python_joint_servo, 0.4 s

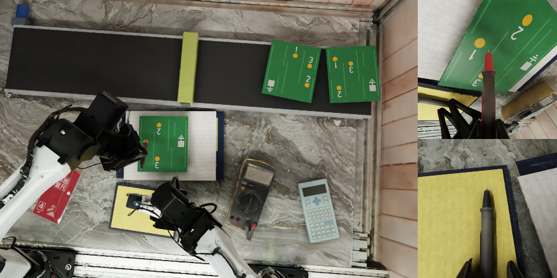R joints 52 93 37 2 -17 -22, 182 7 32, 11 62 -78, 98 -19 -1, 32. L joints -32 109 88 -58 25 -70, 301 35 125, -8 -45 -89, 59 -74 32, 12. Camera 252 -144 981, 11 2 -99, 7 -100 -1
right.servo_j([0.906, 1.629, 0.648, 0.038, -0.290, -0.385])
right.gripper.move(0.032)
left.servo_j([-0.550, 1.897, 1.534, -1.011, 0.438, -1.224])
left.gripper.move(0.012)

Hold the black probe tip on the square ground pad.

right.servo_j([0.913, 1.656, 0.656, 0.048, -0.282, -0.381])
left.servo_j([-0.551, 1.906, 1.554, -1.050, 0.424, -1.251])
left.gripper.move(0.000)
